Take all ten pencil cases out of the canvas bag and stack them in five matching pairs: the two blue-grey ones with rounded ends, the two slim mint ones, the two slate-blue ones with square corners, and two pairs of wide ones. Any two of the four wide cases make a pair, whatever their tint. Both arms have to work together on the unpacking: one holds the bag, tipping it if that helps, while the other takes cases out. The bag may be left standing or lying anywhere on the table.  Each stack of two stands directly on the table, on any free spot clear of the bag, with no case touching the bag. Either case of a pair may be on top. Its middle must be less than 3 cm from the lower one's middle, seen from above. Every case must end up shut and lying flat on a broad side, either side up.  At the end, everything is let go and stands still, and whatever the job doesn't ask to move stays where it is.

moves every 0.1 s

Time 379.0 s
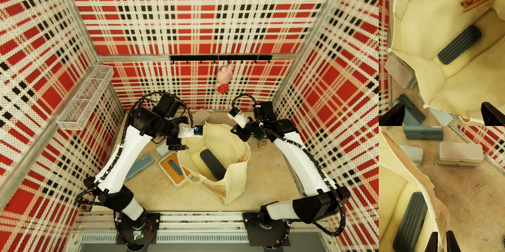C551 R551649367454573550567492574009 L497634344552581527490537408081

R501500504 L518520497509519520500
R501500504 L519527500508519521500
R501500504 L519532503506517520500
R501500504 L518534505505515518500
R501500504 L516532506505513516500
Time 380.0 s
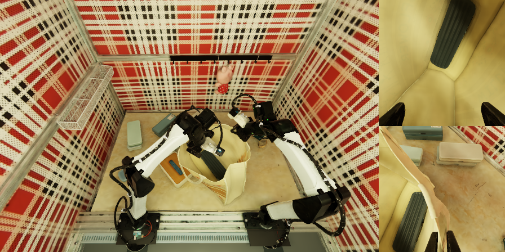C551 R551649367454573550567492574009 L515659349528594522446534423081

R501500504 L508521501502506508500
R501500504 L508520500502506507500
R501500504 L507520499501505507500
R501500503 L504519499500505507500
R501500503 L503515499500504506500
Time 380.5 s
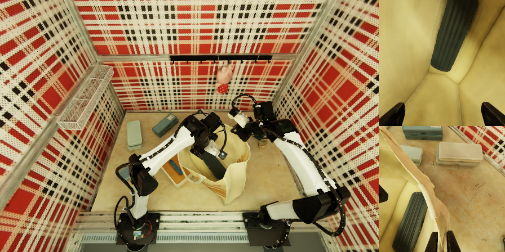C551 R551649367454573550567492574009 L519665351524594523441533427081

R501500503 L502513498500504506500
R501500503 L502513496500503506500
R501500503 L502513496500503506500
R501500503 L501513496499503506500
R501500503 L499512496499503506500
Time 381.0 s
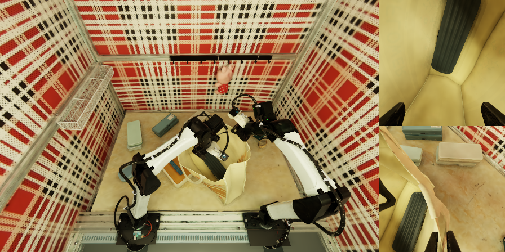C551 R551649367454573550567492573009 L521668351522594524438533429081

R501500503 L498509495499502505500
R500500503 L497506494499502504500
R500500502 L497505494498502504500
R500500502 L496505494498502504500
R500500503 L496504494498502504500
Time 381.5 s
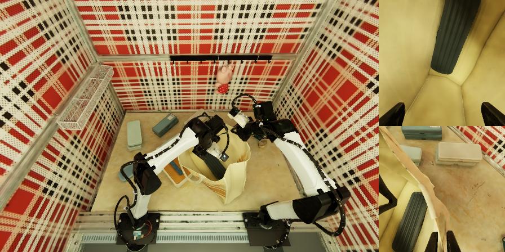C551 R551649367454573551567491573009 L521669352522595524437532429081

R500500502 L496503494498501504500
R500500502 L497503495499501503500
R500500502 L498501497
R500500502 L498499499
R499500502 L498499500
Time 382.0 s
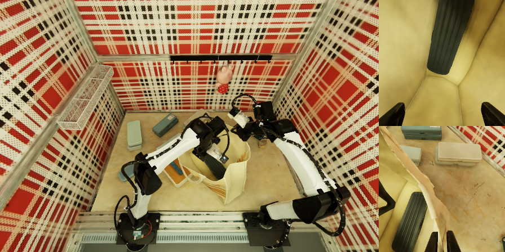C551 R551649367454573551567491573009 L521670350519595523435530430081

hold
L506512502501502503500
R500500502 L513525503501505505500
L519538504501507508500
L517534504501506507500
L518535505503506506500
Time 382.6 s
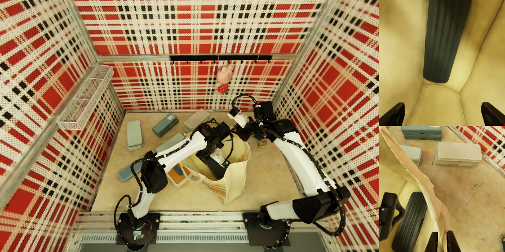C551 R551649368455573551567491573009 L525680350512597521429524434081

L518533506504506506500
L520536506504507506500
L518533506503506505500
L516528506503505504500
L514521506504504503500
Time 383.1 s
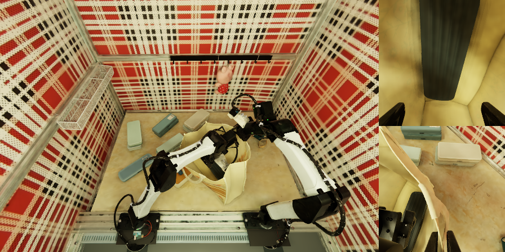C551 R551649368455573551567491573009 L531692351507597523422519441081

L513519505504504503500
L513517504503504502500
L511514504503503501500
L510509505503502500500
L509508505503502500500
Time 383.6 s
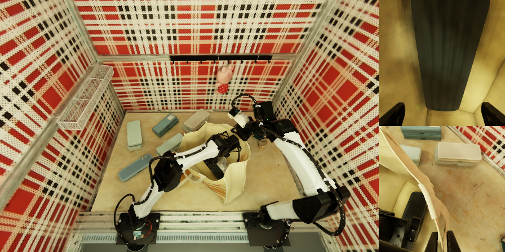C551 R551649368455573551567491573009 L533698351504597524419517444081

L509509504
L509509503502502500500
L509509503502502500500
L508506503
L507503503
